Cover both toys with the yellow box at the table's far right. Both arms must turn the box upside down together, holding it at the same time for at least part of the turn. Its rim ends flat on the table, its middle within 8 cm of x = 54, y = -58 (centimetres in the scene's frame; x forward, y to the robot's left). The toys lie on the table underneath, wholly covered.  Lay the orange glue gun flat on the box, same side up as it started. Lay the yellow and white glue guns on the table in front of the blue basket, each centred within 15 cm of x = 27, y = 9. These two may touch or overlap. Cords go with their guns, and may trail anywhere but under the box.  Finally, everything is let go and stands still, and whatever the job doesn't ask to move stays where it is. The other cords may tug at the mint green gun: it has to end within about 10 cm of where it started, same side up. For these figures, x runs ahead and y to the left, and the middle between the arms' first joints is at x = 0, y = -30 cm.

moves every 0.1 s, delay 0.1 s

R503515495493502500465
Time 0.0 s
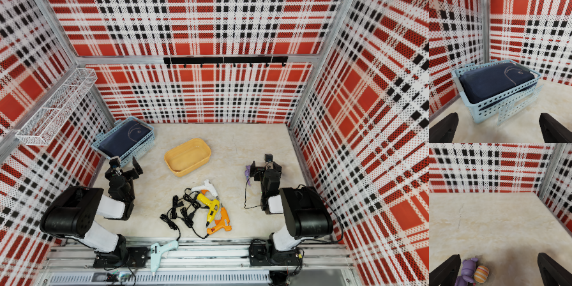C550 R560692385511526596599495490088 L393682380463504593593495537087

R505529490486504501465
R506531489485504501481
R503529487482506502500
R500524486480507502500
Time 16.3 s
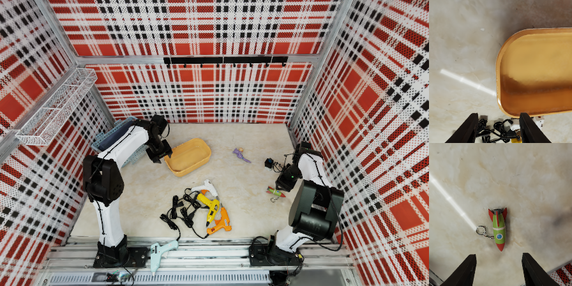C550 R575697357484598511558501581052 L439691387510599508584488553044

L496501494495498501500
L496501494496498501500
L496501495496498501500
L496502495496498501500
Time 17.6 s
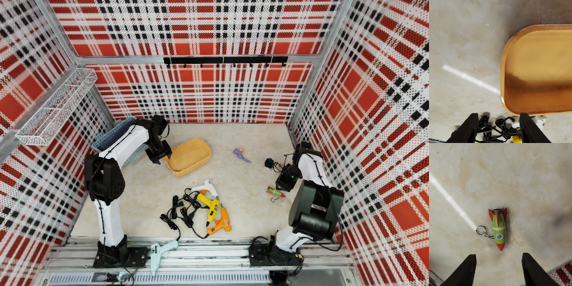C550 R575697357484598511558501581052 L438691386509600504583490555044

R505520511506497498500 L504519517504499498500
R504528509505497499500 L505527519504499498500
R502534505503498500500 L504533513502499499500
R501533504501498501500 L503535507
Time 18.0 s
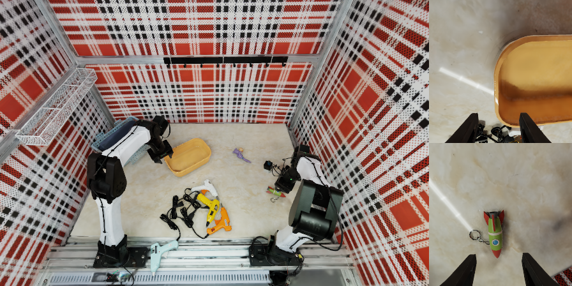C550 R575703358485598514556497583052 L439695390510599507583488555044

R501527504 L502528503
R500523504500499501500 L502523502500500500500
R499520504 L503519501
R499518502 L502517500
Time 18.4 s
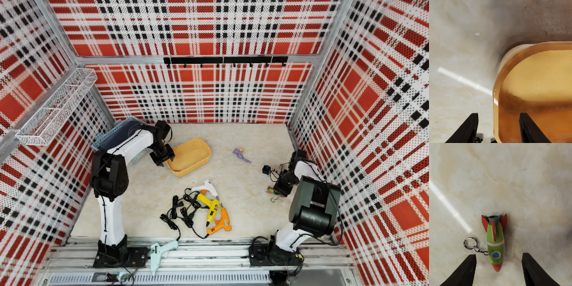C550 R575710357485598514555497583052 L439703390510599506582489556044

R498517501498500502500 L502518497
R498516501 L502516497499501500500
R498515501 L502515497
R497515500 L502514498
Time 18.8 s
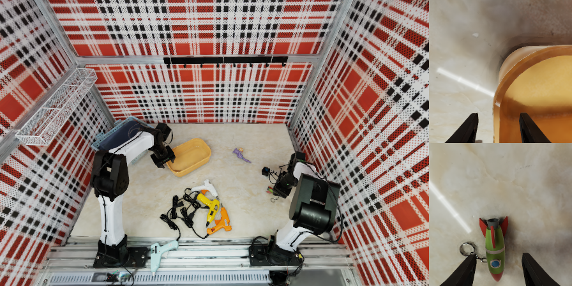C550 R575714357485598513555497583052 L439707390510599505582489556044

R497514499 L502515497498501500500
R497514499498500502500 L502514496
R497513498497500502500 L502514495
R497510499497500502500 L502510495
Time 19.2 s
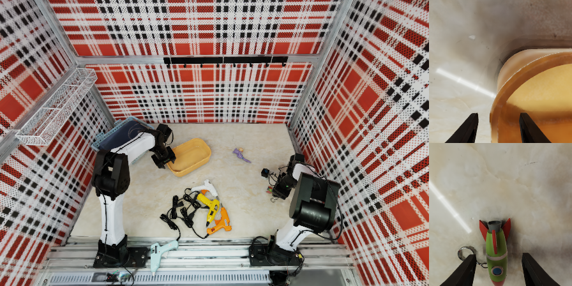C550 R575716357484598513555498583052 L439709391510599505582489556044

R497508499498501502500 L502508495
R498507499 L502506496
R498507499 L502506496
R498507499 L502506496
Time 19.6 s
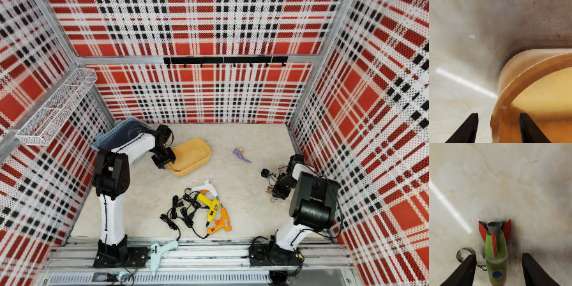C550 R575717357484598513555498583052 L439710391510599505582489556044

R497507499 L502506495
R497506499 L502505496
R498503499 L502503498
R498501500
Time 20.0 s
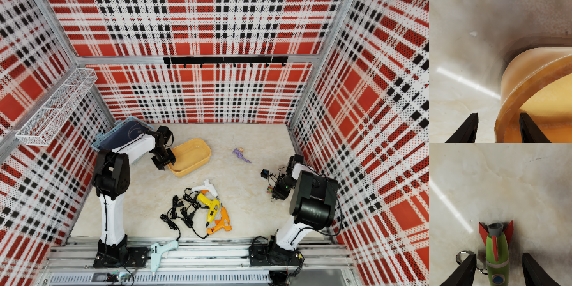C550 R575718356484598511555500583052 L439711390510599504582490556044

hold
hold
hold
hold
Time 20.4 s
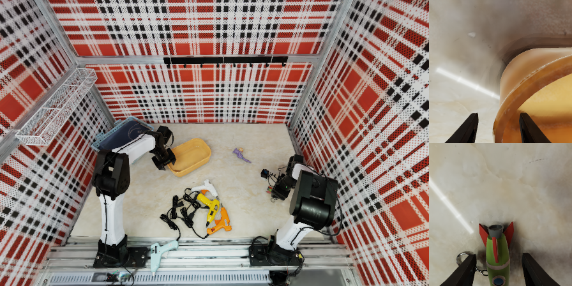C550 R574718357483598512556500583052 L439711390510599505582489556044

R500500500500499500460 L500500499499500501460
R500500500500499500460 L500500499499500501460
R500500500500499500466 L499500499499500501477
R500500500500499500476 L499500499499500501495
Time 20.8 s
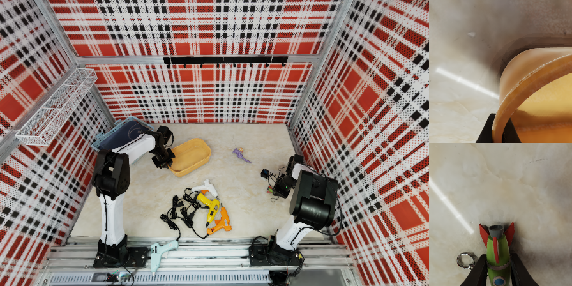C550 R574719357483598511556500583024 L439711390510599505582489556005

R500500500500500500476 L499500499499500501495
R500500500500500500476 L499500499499500501495
hold
hold
hold
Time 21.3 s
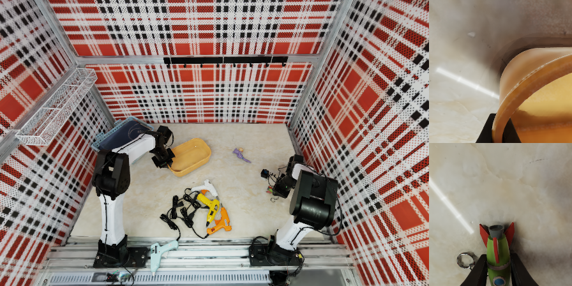C550 R574719357483598511556500583024 L439711390510599504582489556005

hold
R498494494497501501490 L498495494498500501495
R496489489494503502490 L496490489495500502495
R495474490493508502490 L498475487494500501495
R496460494493512502490 L499461486495500500495
